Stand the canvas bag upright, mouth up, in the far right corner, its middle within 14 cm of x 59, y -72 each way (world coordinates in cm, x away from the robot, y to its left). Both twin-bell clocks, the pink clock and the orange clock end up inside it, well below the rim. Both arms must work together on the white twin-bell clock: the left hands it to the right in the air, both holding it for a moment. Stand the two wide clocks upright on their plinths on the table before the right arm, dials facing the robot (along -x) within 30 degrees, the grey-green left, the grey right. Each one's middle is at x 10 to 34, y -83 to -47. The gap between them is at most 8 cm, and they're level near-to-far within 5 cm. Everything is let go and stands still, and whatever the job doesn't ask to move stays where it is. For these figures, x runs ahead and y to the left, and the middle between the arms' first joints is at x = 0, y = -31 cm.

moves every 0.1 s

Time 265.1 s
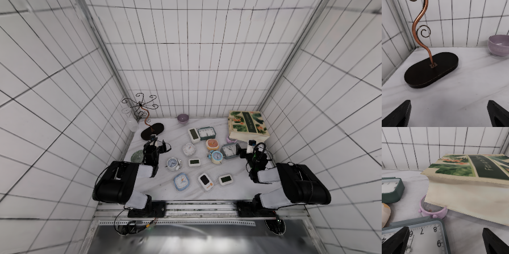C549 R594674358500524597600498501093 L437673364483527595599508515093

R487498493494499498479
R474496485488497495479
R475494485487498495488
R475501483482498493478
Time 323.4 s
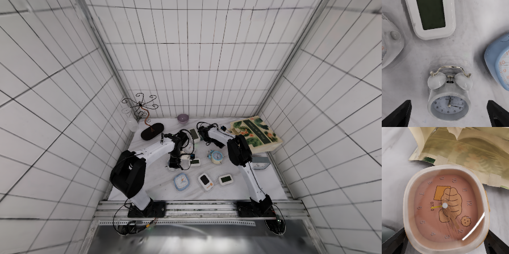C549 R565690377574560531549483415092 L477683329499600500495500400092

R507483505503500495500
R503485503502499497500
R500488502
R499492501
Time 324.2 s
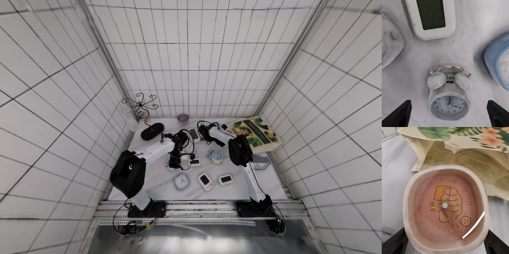C549 R566685378576557532549483414092 L477683329499600500495500400092

R499501500
R499502499
R499503499
R499503499
R499503499
R500503499
R500502500
R500503499
R499502499
R500502499
R500502500
R500502507
R499502515500501501500
R512503518500505500500
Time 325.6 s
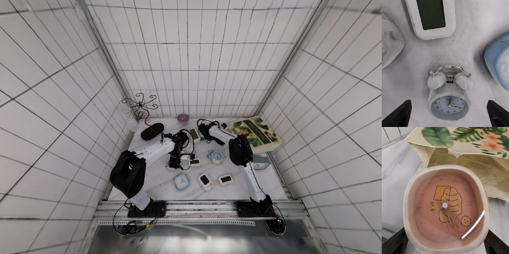C549 R565682381574557535550488414092 L477683329499600500495500400092

R528510517499508498500
R543520510495510495500
R547522508494511493500
R542519509496510493500
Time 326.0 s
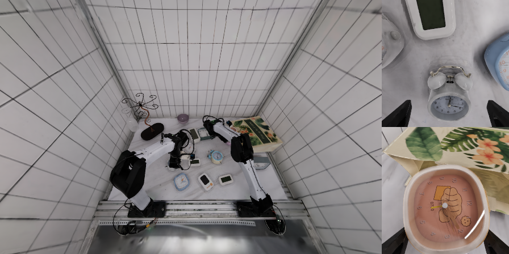C549 R576684386578557526540487409092 L477683329499600500495500400092

R537514509498508493500
R534512508498506492500
R533511508499506492500
R532512509499505491500
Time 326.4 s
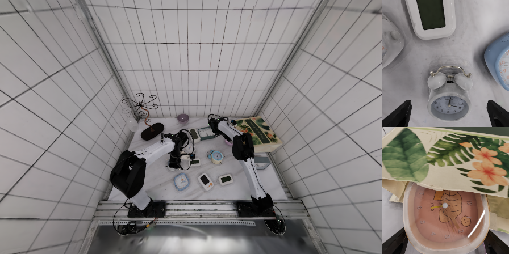C549 R586685389581555521533487406092 L477683329499600500495500400092

R529512507499504491500
R525512505498503492500
R517511504498502493500
R513511505499501494500
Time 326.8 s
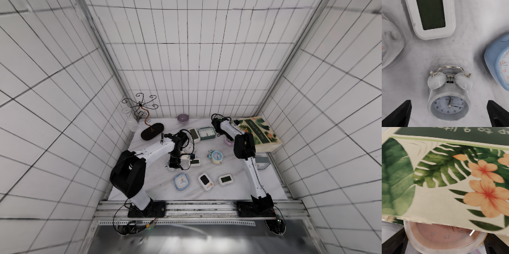C549 R593686390584552517528486405092 L477683329499600500495500400092

R512511505499501494500
R513511505499501494500
R515511506499502494500
R515511506499502494500
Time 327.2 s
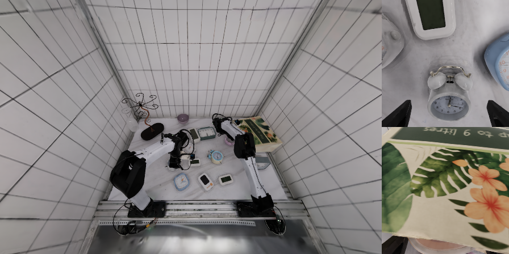C549 R595686391584551516527486405092 L477683329499600500495500400092

R515511505499502494500
R512511502498501495500
R509511501497500495500
R507511501497500496500
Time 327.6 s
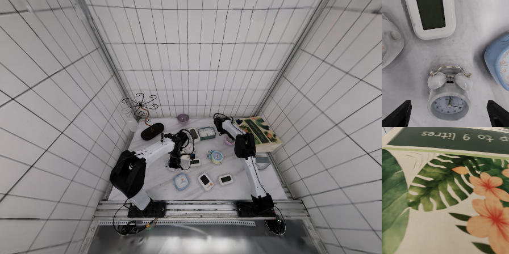C549 R597686392585550516525486404092 L477683329499600500495500400092

R505512501498500496514
R505512501498500496500
R505512501498500496500
R504512501498500497500
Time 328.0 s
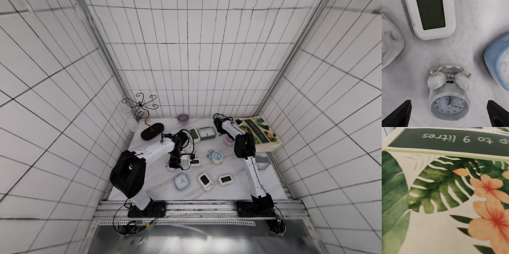C549 R598686392587548516526485404093 L477683329499600500495500400092

R503510500
R501506500
R499502501
hold
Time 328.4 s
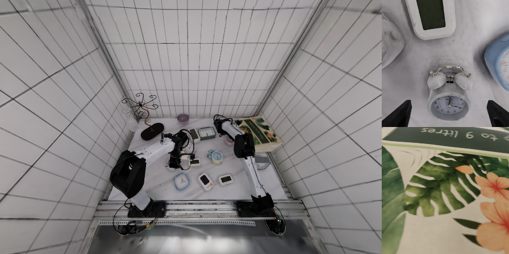C549 R599688392588546515525483405093 L477683329499600500495500400092

R498501500
R498502499
R499503499
R499502499
R499502499
R499502499
R499502499
R499502499
R499502499
R499502499
R499502499
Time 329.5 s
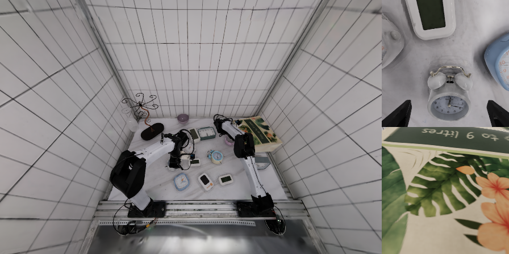C549 R599688392587546515525484405093 L477683329499600500495500400092

R499502499
hold
hold
R486499495499498502500
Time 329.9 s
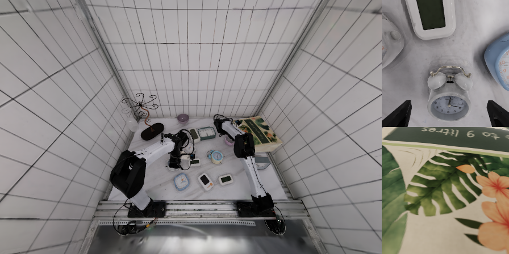C549 R599689392587547515525484405093 L477683329499600500495500400092

R472497492498495503500
R462492488498493505500
R453483487499491506500
R453476486500492508500
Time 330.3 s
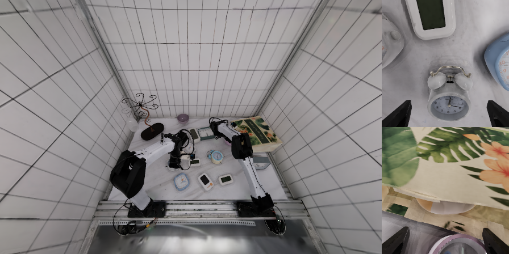C549 R591692389585549517531479407093 L477683329499600500495500400092

R464465486502487507500
R475459484503483507500
R484459485504479507500
R483459495508476508500
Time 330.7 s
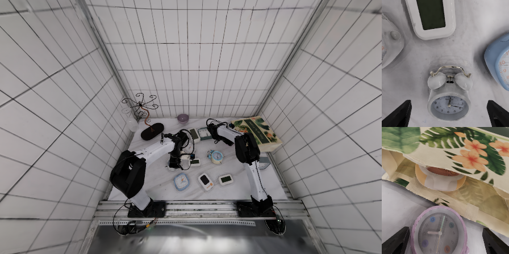C549 R583687380580554526545474415093 L477683329499600500495500400092

R481467500508474508500
R479474500507472507500
R478478501507471507500
R477477501507471507500
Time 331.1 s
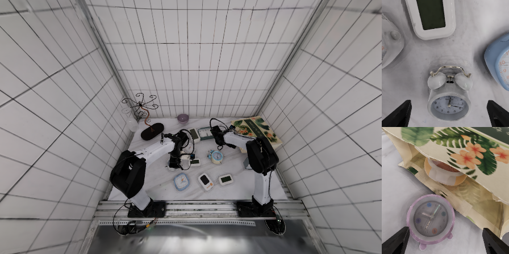C549 R580683372567560545568475431093 L477683329499600500495500400092

R476475502508471508500
R476474502509471508500
R476475500508471508500
R475475499508471508500
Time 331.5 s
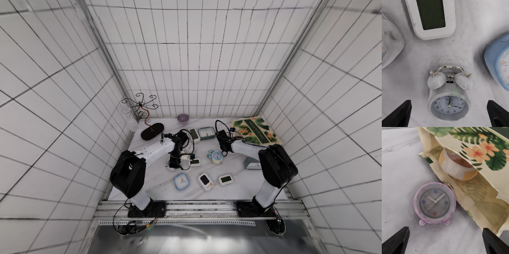C549 R577681367550563559585478452093 L477683329499600500495500400092

R474475498508470508500
R474476497508470508500
R475476496508470508500
R476476496508470508500
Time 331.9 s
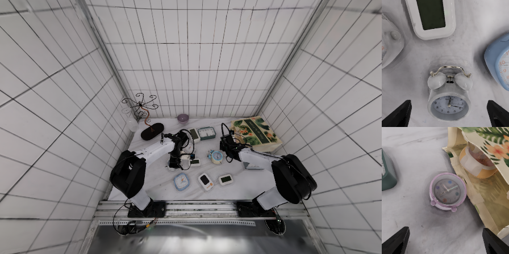C549 R573680361529567569596482477093 L477683329499600500495500400092

R476476495507470508500
R478477495507470508500
R478477494507470508500
R477479492507470508500
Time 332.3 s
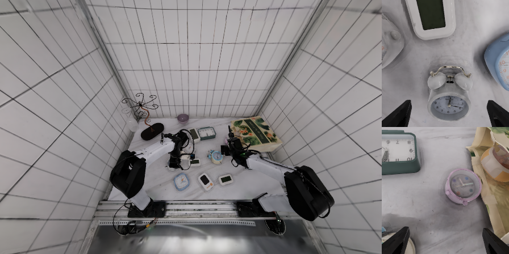C549 R570680357509569572599487500093 L477683329499600500495500400092

R477479490507470508500
R477479490508470508500
R477479489508469508500
R477480488508469507500
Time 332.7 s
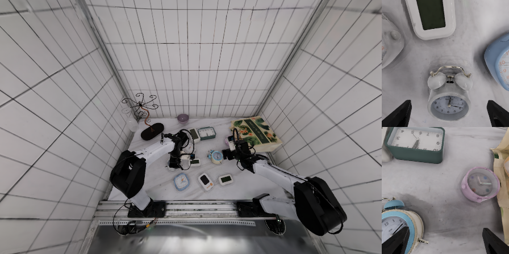C549 R567680350485570570596493528093 L477683329499600500495500400092

R476480487508468507500
R476482485507468507500
R477485483506468507500
R478487481506468507500
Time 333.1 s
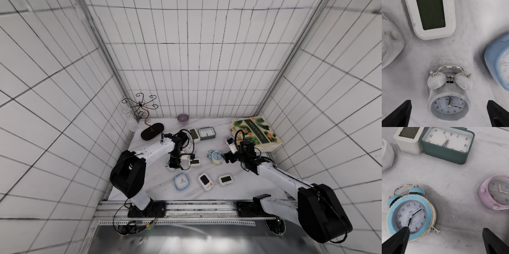C549 R563679345464569563585497552093 L477683329499600500495500400092

R478490479505468507500
R478491478505468507500
R480495480506471507500
R482499484505476506500
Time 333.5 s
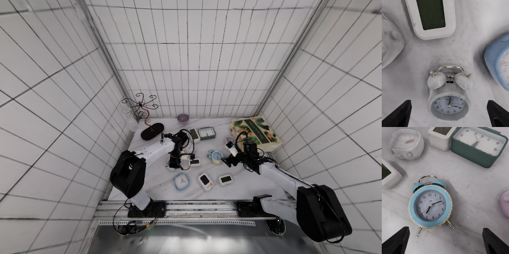C549 R559680340447568551569501572093 L477683329499600500495500400092

R485502487505481506500
R487500491505485505500
R490495495506489505500
R492493500507492505500
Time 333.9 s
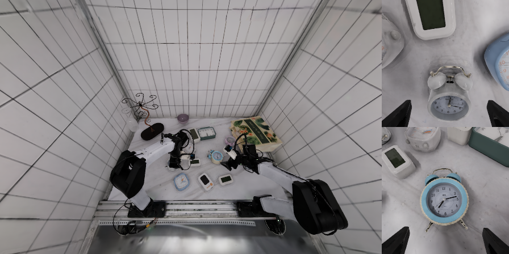C549 R557684336440568543560503580093 L477683329499600500495500400092

R494494502507495505500
R494496503506496504500
R494496505507497504500
R494493506507497504500
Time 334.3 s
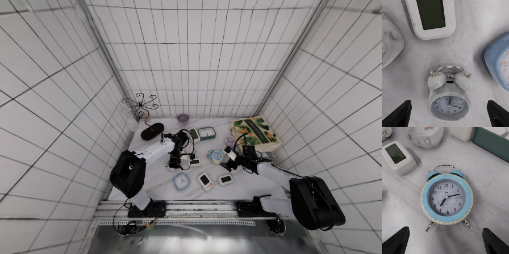C549 R557687335439568541559504581093 L477683329499600500495500400092

R494491506507497504500
R494488506507497504500
R495487506507497504500
R495487505507497504500
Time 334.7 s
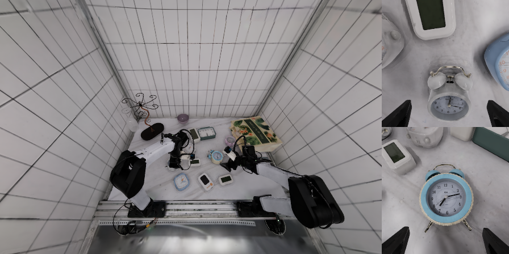C549 R557687336439567542558503581093 L477683329499600500495500400092

R495488505507497504500
R495489504506498504500
R497491503504499503500
R498493502503499502500
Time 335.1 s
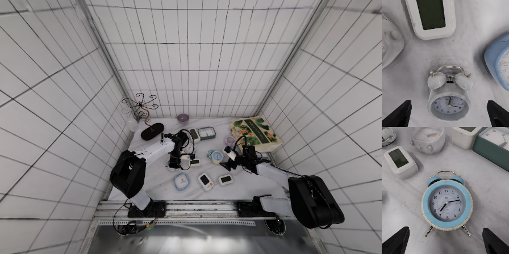C549 R556685336436563543557501582093 L477683329499600500495500400092

R500495501
R500498501
hold
hold
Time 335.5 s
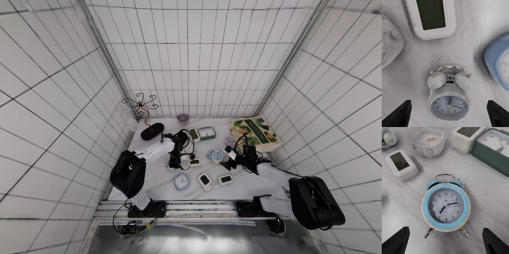C549 R556684337435562544556500583093 L477683329499600500495500400092

hold
R499505500 L499503499
R498508502499499499500 L498506499499501500500
R496512503 L497509499
R495515503498498499500 L495512498499502500500
R495514504 L494514497
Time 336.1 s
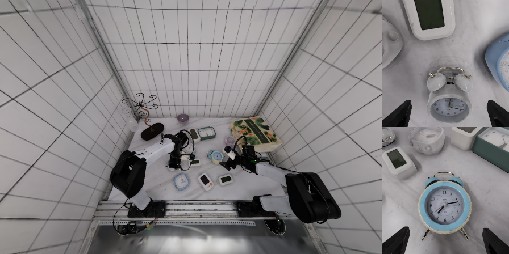C549 R555687338435563543556501583093 L476685328499600500493500400092

R496509503 L495512498
R494508503501498500500 L497511500
R493509503501497500500 L498512500
R492513503500497500500 L498515500
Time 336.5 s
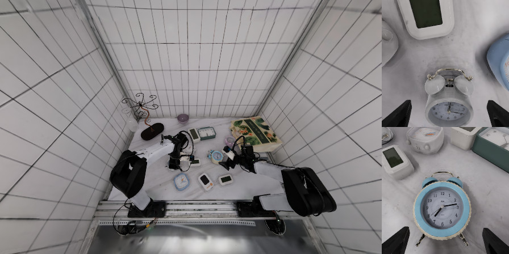C549 R555689339435562543555501583093 L476687328500600500493500400092

R491514502499497499500 L497517499
R491513503500497500500 L498516499
R490511504 L498516500
R491510505 L498515500
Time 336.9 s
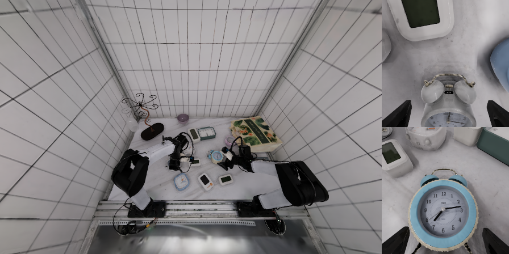C549 R553693340434563541553501585093 L476690328499600500493500400092

R490508505 L498514500
R491508505 L498513500
R492509506 L498513500
R493509506 L497514499
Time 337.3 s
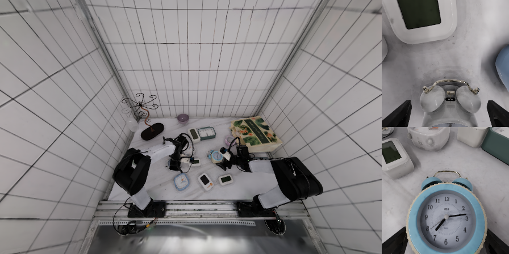C549 R550695340432562540551500586093 L476693328500600500493500400092

R494507506 L497512498
R496505506 L497509499
R498503505 L498506499
R499504505499502498500 L497506499
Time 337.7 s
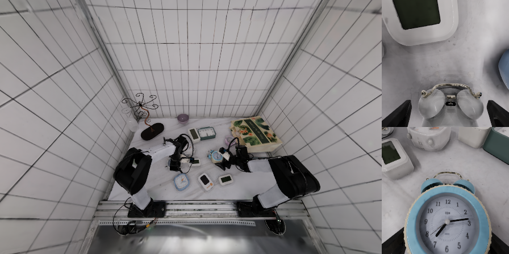C549 R549696341432561540551500586093 L476694328500600500493500400092

R499504504498502498500 L497506498
R499504504498502498460 L497506498499501500460
R500503504498502499460 L497505498499501500460
R500502503499502499460 L498503499499501500460
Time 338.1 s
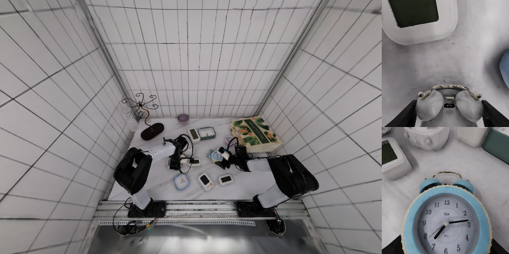C549 R549696342433562541552500586080 L476695328500600500492500400076

R501502501499501499460 L498503499499500500460
R501502500499501499460 L498503498499500500460
R501502499 L499502498
R501502499 L499502498
R501502499 L499503498
R501502499 L499503498
R501502499 L499502498
R501502498 L499502498
R501502498 L499502498
R501502498 L499503498
R501502498 L499502498
R500502498 L499502498
R500502498 L499502498
R501502498 L499502498
R500501498 L499502498
R500502498 L499502498
R501501498 L499502498
R500501498 L499502498
R500502498 L499502498
R500501498 L499502498
R500501498 L499502498
R500501498 L499502498
R500501498 L499503498
R500501498 L499503498
R500501499 L499502498
R500501499 L499502498
R502479498 L499502498
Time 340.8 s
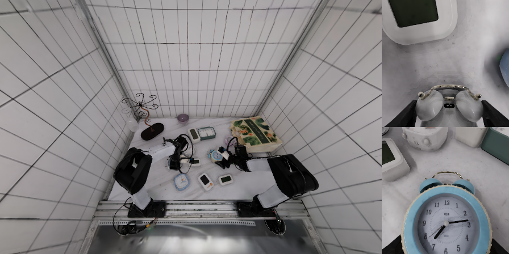C549 R549696342434563541553500585080 L476695328500600500492500400076

R503456498 L499502498
R505451503500507500490 L499502499
R503449514504513501490 L499502498
R502463522506520501490 L499502498
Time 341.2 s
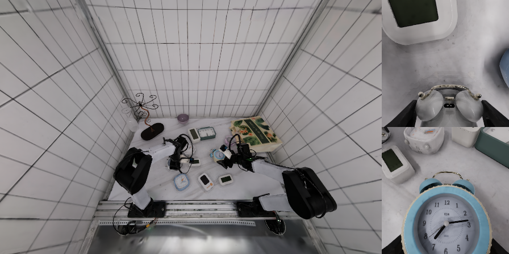C549 R551688339440568542560503580080 L476695328500600500492500400076

R502473525506524501490 L499502498
R503475530508527501490 L499502498
R505474532510529502490 L499502498
R506472534512530503490 L499502498
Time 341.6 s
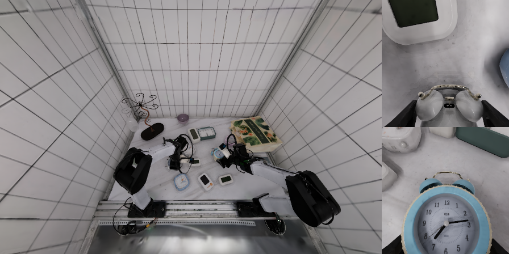C549 R553689341456574551577501564080 L476695328500600500492500400076

R506470536514530503490 L499502498
R505467538515530503490 L499502498
R504466538516531504490 L499502498
R504464540516531504490 L499502498
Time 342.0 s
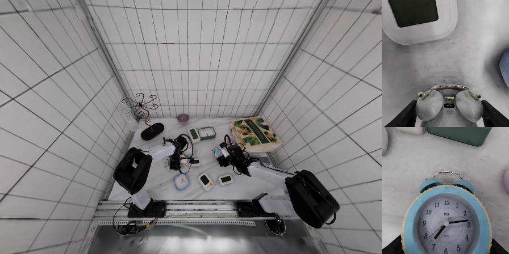C549 R556690343476576560590494543080 L476695328500600500492500400076

R503463542516531504490 L499502499
R503462543516532504490 L499502498
R503464540516532504490 L499502498
R504467537515532504490 L499502498
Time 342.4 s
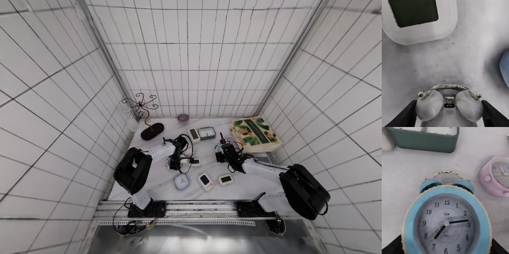C549 R557687348495574567597489521080 L476695328500600500492500400076

R506470534514532504490 L499502498
R506470533514532503490 L499502498
R506471532513532503490 L499502498
R506472531513532503490 L499502498
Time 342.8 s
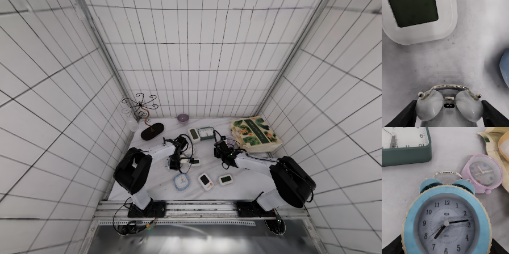C549 R559686353516572568598484494080 L476695328500600500492500400076

R507473529513533502490 L499502498
R509475526513533501490 L499502498
R509477524512532501490 L499502498
R510479522512532500490 L499502498
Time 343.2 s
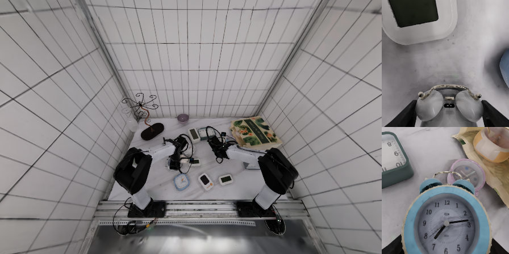C549 R560684359537569562592482466080 L476695328500600500492500400076

R511480521511532499490 L499502498
R511481519511532498490 L499502498
R512482517510531498490 L499502498
R514482515509531497490 L499502498
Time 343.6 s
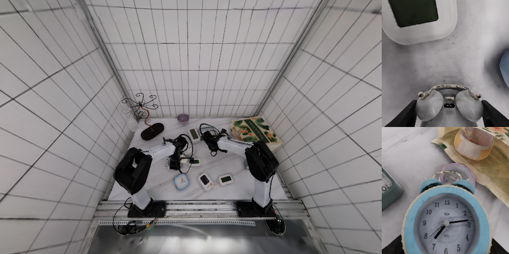C549 R560682365556567550577482439080 L476695328500600500492500400076

R516483514509531496490 L499502498
R517484513508531495490 L499502498
R521485511507531494490 L499502498
R525490507506524494490 L499502498
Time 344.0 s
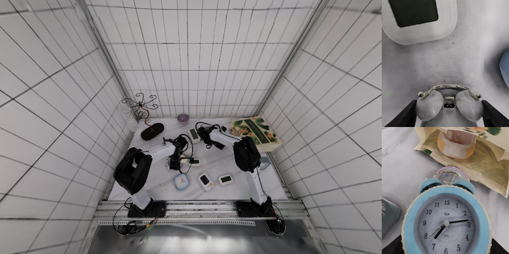C549 R560682369567565536559483421080 L476695328500600500492500400076

R526493503505515494490 L499502498
R524495500504508495490 L499502498
R518496504505505496490 L499502498
R516497506505503496490 L499502498
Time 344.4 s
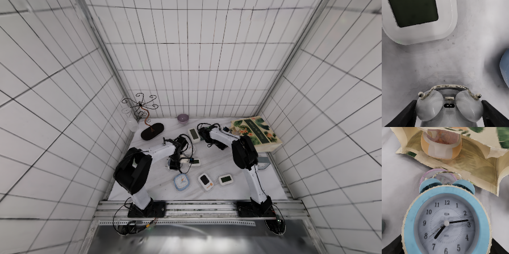C549 R565683368573563527549481415080 L476695328500600500492500400076

R514497509506502497490 L499502498
R514498510506502497490 L499502498
R513497512506502497490 L499502498
R510494512507501498490 L499502498
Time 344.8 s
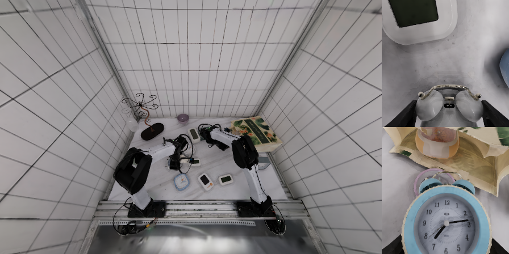C549 R567685367573563526547480414080 L476695328500600500492500400076

R508493512506501498490 L499502499
R507493511506501497490 L499502498
R507492511506500497490 L499502498
R507492511506500497490 L499502499
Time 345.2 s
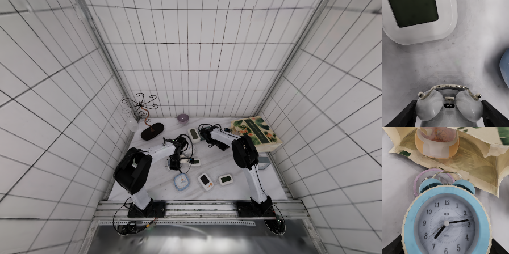C549 R567685367574563526547481414080 L476695328500600500492500400076

R507492511506501497490 L499502498
R506493509505501498490 L499502498
R504494507504500499490 L499502498
R501496505503500500490 L499502498
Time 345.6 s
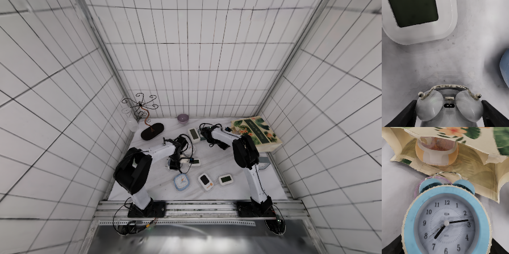C549 R570684369575560528546482413080 L476695328500600500492500400076

R498497503 L499502498
R498497502 L499502498
R498498501 L499502498
R499498501 L499502498
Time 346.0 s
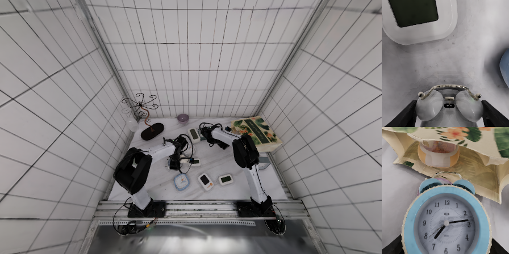C549 R569683370575560528546484413080 L476695328500600500492500400076

L499502498
L499502498
R512500501500502499490 L499502498
R525500503500505498490 L499502498
R536500505501507497490 L499502498
R543500505500508496490 L499502498
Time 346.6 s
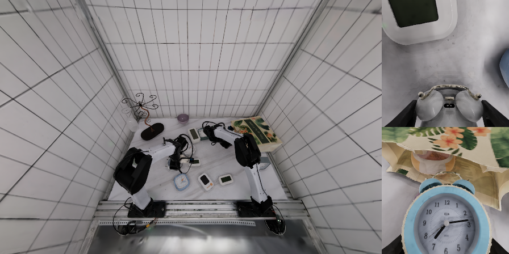C549 R574683372576559526542485411080 L476695328500600500492500400076

R543500503500507496490 L499502498
R540500503500506496490 L499502498
R537500503500506495490 L499502498
R534499504501505495490 L499502498
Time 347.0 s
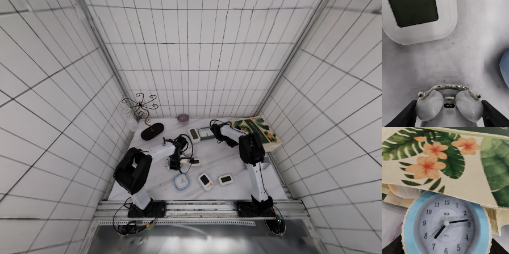C549 R589684373581556518532484406080 L476695328500600500492500400076

R524499502500503496490 L499502498
R520502502500502496490 L499502498
R517504502499502496490 L499502498
R518505502499502495490 L499502498
